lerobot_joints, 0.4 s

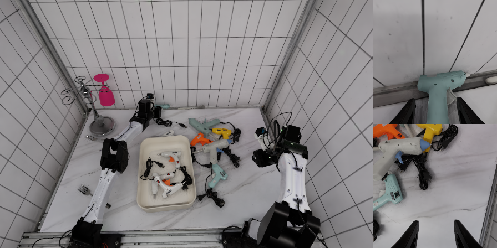R joints -24 74 64 -57 -18 -35, 286 -375 172, 47 13 -87, 26 -96 0, 47. L joints -15 167 145 -4 0 -7, 722 121 39, 87 -22 -43, -20 -97 11, 55. Camera -134 -61 891, 65 0 -76, -1 -100 -1
{"right_j1.pos": -24.2, "right_j2.pos": 73.6, "right_j3.pos": 64.3, "right_j4.pos": -56.7, "right_j5.pos": -18.5, "right_j6.pos": -35.3, "right_grip.pos": 50, "left_j1.pos": -14.8, "left_j2.pos": 166.6, "left_j3.pos": 145.1, "left_j4.pos": -3.9, "left_j5.pos": 0.0, "left_j6.pos": -6.8, "left_grip.pos": 59}

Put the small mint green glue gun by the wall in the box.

{"right_j1.pos": -24.2, "right_j2.pos": 73.6, "right_j3.pos": 64.3, "right_j4.pos": -56.7, "right_j5.pos": -18.5, "right_j6.pos": -35.3, "right_grip.pos": 51, "left_j1.pos": -14.8, "left_j2.pos": 166.9, "left_j3.pos": 144.6, "left_j4.pos": -4.0, "left_j5.pos": -0.1, "left_j6.pos": -6.7, "left_grip.pos": 60}
